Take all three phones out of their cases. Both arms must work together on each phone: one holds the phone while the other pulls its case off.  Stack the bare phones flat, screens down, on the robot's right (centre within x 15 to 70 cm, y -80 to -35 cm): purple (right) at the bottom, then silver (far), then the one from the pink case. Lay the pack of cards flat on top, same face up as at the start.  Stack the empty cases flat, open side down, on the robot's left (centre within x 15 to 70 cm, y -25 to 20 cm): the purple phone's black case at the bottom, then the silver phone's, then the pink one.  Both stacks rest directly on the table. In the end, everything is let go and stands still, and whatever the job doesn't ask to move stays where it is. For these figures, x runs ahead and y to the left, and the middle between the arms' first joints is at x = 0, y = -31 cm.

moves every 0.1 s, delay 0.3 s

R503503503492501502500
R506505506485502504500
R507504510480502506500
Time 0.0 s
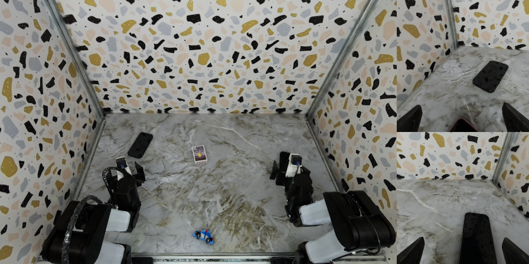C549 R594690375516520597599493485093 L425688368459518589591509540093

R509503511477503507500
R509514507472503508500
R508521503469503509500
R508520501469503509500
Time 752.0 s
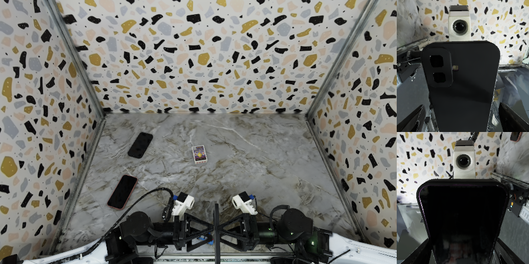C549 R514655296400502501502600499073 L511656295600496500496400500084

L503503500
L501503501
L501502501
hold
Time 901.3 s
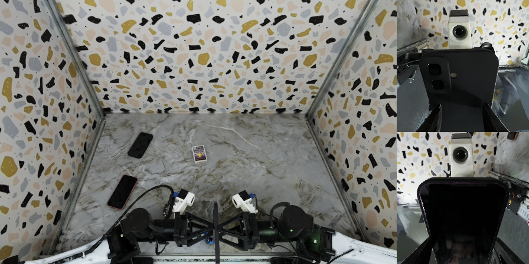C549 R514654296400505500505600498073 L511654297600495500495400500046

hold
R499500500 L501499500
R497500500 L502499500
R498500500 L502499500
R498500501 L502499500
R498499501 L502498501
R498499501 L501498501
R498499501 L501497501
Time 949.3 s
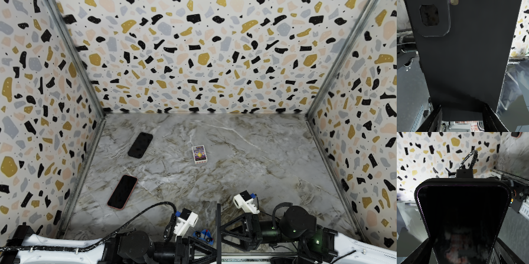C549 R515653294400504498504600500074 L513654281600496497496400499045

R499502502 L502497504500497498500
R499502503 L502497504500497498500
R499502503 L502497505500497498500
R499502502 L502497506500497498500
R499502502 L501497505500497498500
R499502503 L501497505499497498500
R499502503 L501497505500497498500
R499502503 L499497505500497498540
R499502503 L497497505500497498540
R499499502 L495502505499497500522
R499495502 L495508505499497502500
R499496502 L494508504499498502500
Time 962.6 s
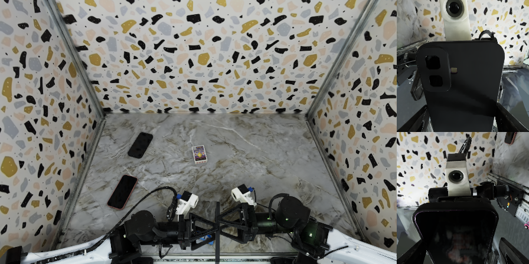C549 R514654301400506499506600497086 L514654295600496501496400499074

hold
hold
hold
hold
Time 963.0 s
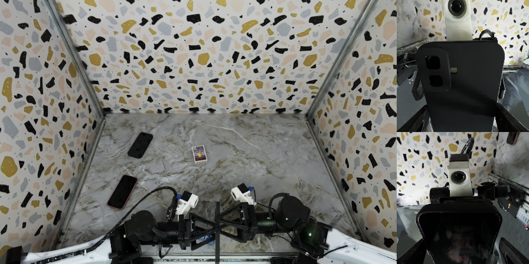C549 R514654301400505499505600498086 L514654295600496501496400499074

R500502500
R500502500
R500502500
R500502500
R500502500
R500502500499501499464
R500502500499501499464
R500502500499501499477
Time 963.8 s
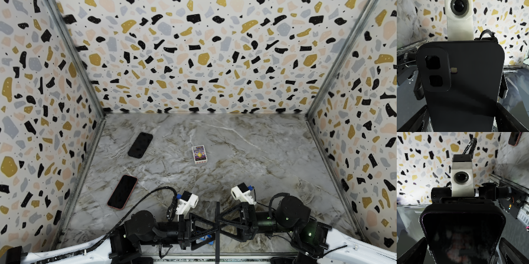C549 R514653301400504499504600499086 L514654295600496501496400499074

R501502500499500499477
R501502500499500499477
R500502500
R500502500
R500502500
R500502499
R500502499
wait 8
L500501500500500500514
L500501500500500500512
L500501500500500500510
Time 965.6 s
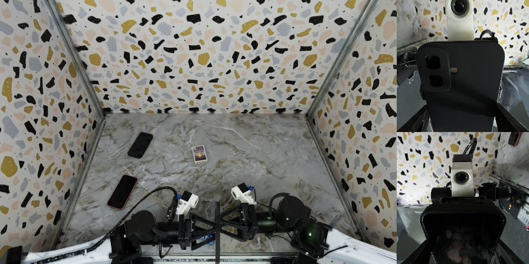C549 R514653301400504499504600499074 L514654295600496501496400499074

R500496500
R500494501502500502490
R500493501502500503490
R500494500502500503490
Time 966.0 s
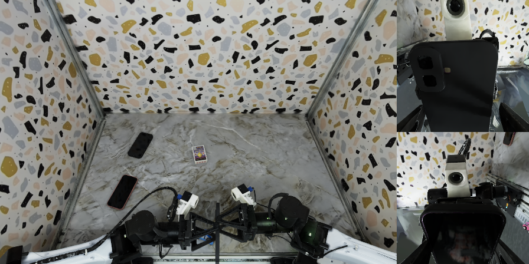C549 R514655302400507500507600497073 L514654295600496501496400500085

R500494499502500503490
R500494500502500503490
R500494500502500503490
R500494500502500503490
R500495500
R500496500
R500498500 L500503500
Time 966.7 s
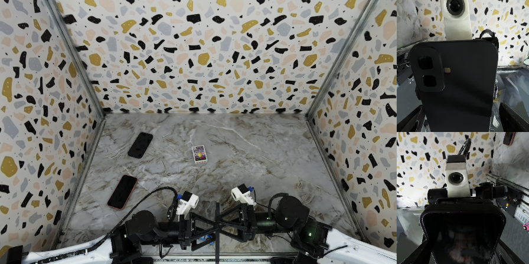C549 R514655302400507500507600497073 L514654295600496501496400500085

L500504500
L500505500
L500505500
L500505500
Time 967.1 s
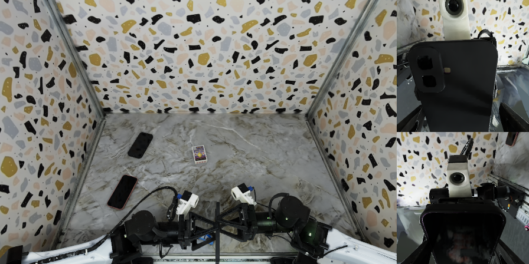C549 R514654302400506500506600498073 L514653295600495501495400499085

L500505500
L500505500
L500505500
L500504500
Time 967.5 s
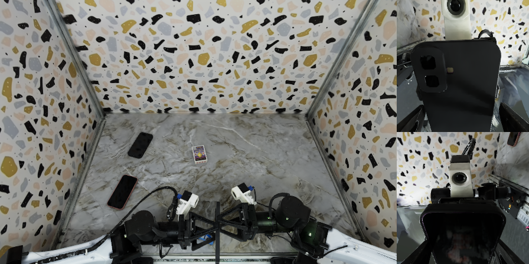C549 R514653302400505500505600498073 L514653295600495501495400499085

L500504500
L500502500
hold
hold
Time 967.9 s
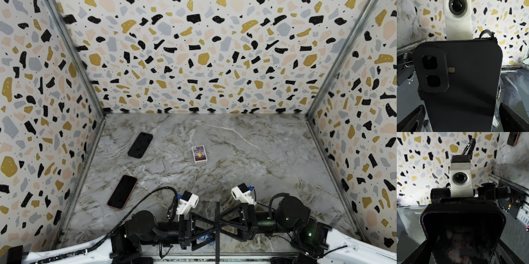C549 R514654302400505500505600498073 L514654295600496501496400499085

hold
hold
L497499500
L494500500
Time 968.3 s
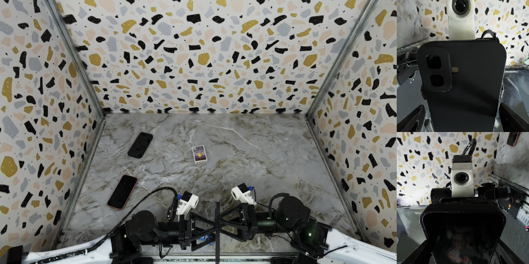C549 R514654302400505500505600498073 L514655295600497501497400500085

L495500500
L494502500
L494503500
L495504500
L498504500
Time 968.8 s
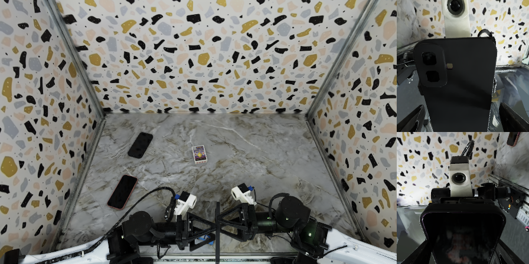C549 R514654302400505500505600498073 L512653295600494501494400499085

L500504500
L500503500
L500503500
L500502500
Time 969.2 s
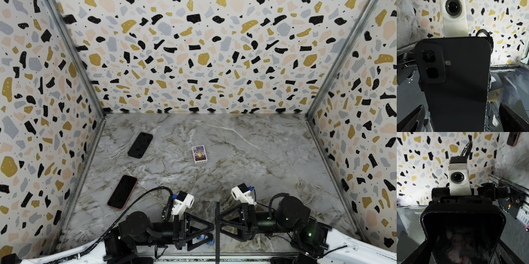C549 R514654302400505500505600498073 L511653295600494501494400499085

hold
hold
hold
hold
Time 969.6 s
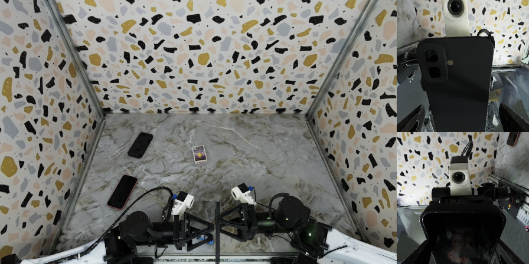C549 R514654302400505500505600498073 L511653295600495501495400499085

L500501500500500500474
L500501500500500500474
L500501500500500500487
hold
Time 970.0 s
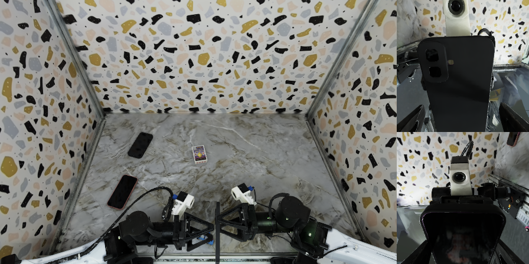C549 R514654302400505500505600498073 L511654295600495501495400499079

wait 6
R500504500500500497490 L501502500500500498500
R500508500500500494490 L501505500500500496500
R500512500500500492490 L501507500500500494500
R500513500500500490490 L500503500501500492500
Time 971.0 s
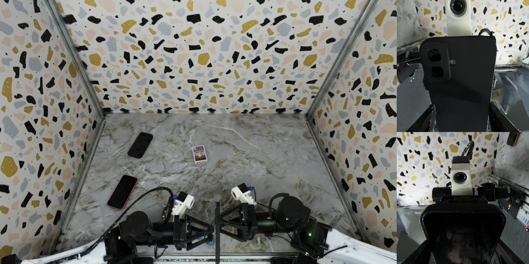C549 R514654302400505500505600499073 L511654295600495501495400499060

R500507501500500493490 L499494500502500491500
R499504501500500494490 L499489499503500490500
R498501501500500494490 L499489499503500489500
R498500501500500495490 L499492499502500490500
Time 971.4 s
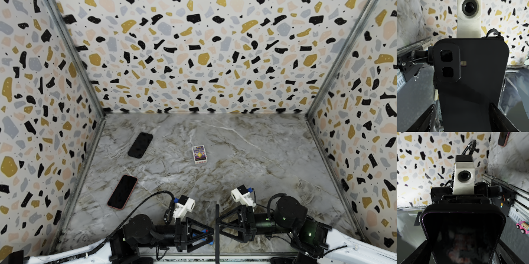C549 R514659301401512500512599498073 L511661295600496501496400501060

R498496501500500496490 L499495499502500491500
R498494501 L499492499502500489500
R497492501 L498489499503499489500
R497491501 L498487499503499491500
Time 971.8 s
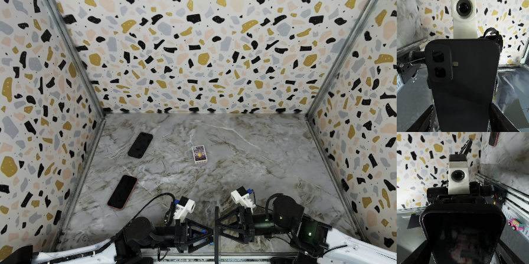C549 R515662301402518500518598498073 L511663295600491500491400501060

R497491501 L497481498503499491500
R497490500 L498481498503500492500
R498491500 L499486499502500494500
R499495500 L499489499501500496500
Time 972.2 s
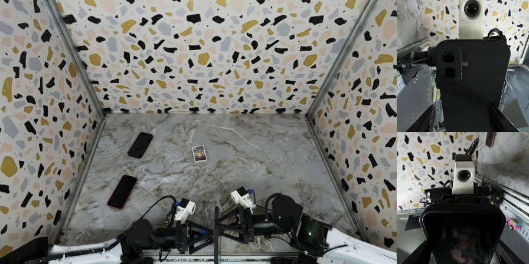C549 R515663302402520500520598498073 L512665295599489501489401502060

L499492499501500497500
L500495500
L501497500
L501498500
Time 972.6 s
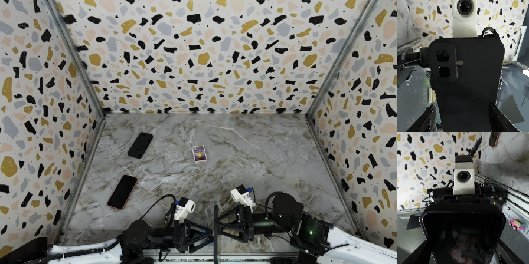C549 R514660302402519500519598498073 L511662295599484500484401500060

hold
hold
hold
L501501501500500498500
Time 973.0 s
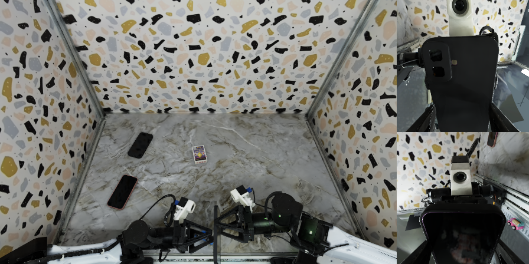C549 R514660302402520500520598498073 L511661295599483500483402500060

L503501501
L502500501
hold
L497497499
L497498499
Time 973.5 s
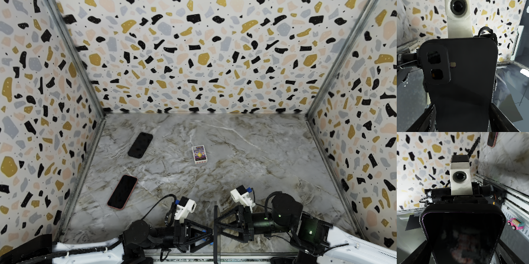C549 R514660302402520500520598498073 L512662295598482500482402500060

L498500499
L498502499
L499504500
L499504500
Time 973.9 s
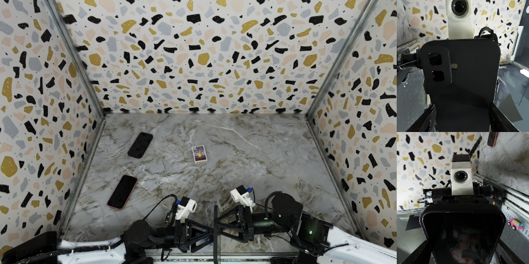C549 R514660302402520500520598498073 L512661295598481500481402499060

L500504500
L500503500
L500502500
hold
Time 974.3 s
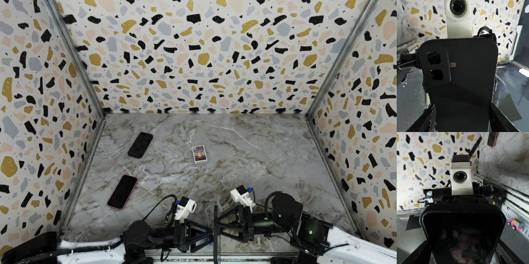C549 R514660302402520500520598498073 L512661295598480500480402499060

hold
L501503500500501499500
L502502501500501500500
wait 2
L499497499
L499497499
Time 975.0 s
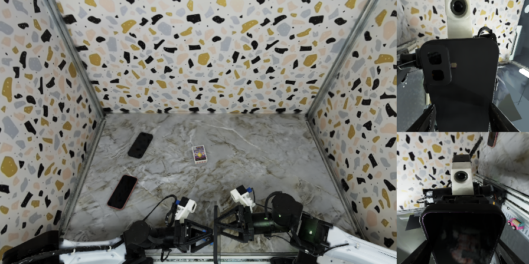C549 R514660302402520500520598498073 L512662295598481500481402500060

L499498499
hold
hold
hold
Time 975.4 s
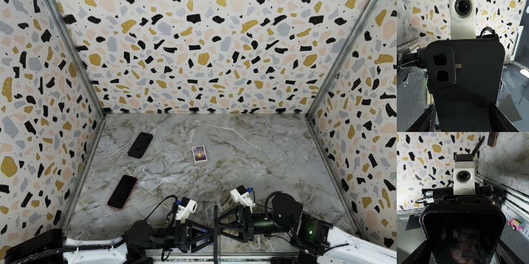C549 R514660302402520500520598498073 L512662295598481500481402500060

L501501500500501499500
L504501500
L504501500
L503500500
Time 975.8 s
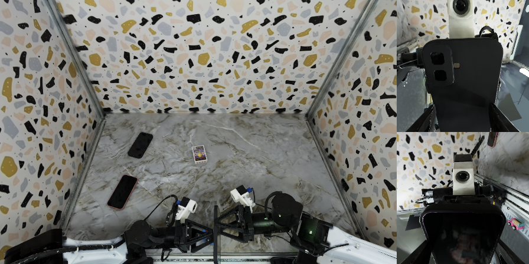C549 R514660302402520500520598498073 L512662295598480499480402500060

L501497499
L500495498
L500497498
hold
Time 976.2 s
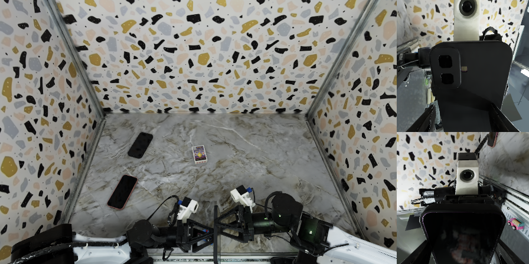C549 R514660302402520500520598498073 L513663296598481499481402500060

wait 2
L502500500500501497500
L505500500500502497500
L504499500500501497500
L502498500
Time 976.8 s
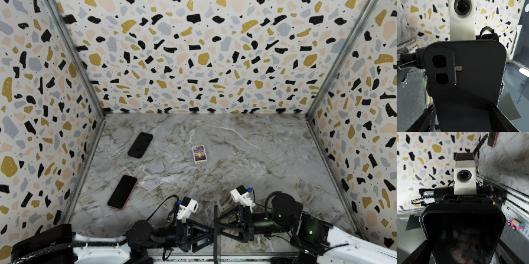C549 R514660302402520500520598498073 L513662296598479499479402500060

R498495501502501503490 L502499501
R498495502502501503490 L502499501
R498495502502501503490 L502499501
R498495501 L502499501
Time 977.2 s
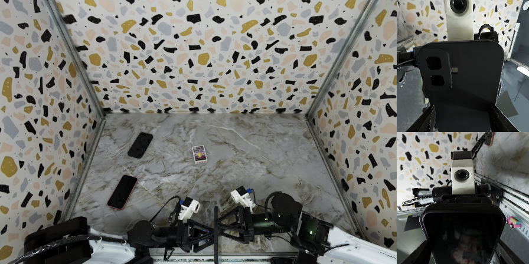C549 R514662301402522499522598497073 L514662295597478497478403500060

R498496501 L502499501
R498495501 L502500501
R498496501 L502500501
R498496501 L502500501
R498496501 L502500501
R498496501 L502500501
R498496501 L502500501
R498496501 L499499501
R498496501 L497498501
R498496501 L496497502500500501500
L498500502
R500505501 L501505502498501503500
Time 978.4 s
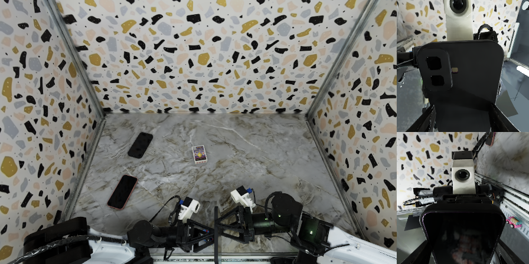C549 R514661301402520499520598498074 L513662295597477497477403500060

R501507500 L503509502498501505500
R501506499 L503509502498500504500
R501506499 L503508503498500504500
R501506499 L502506503499500503500
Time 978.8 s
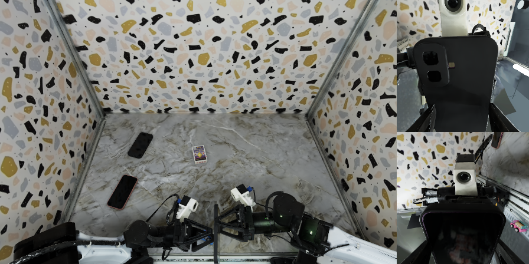C549 R514659302401517500517599500074 L512659295597474496474403499060

R501506499 L502505502499500503500
R501506499 L502504502
R501506499 L502502501
R501506499
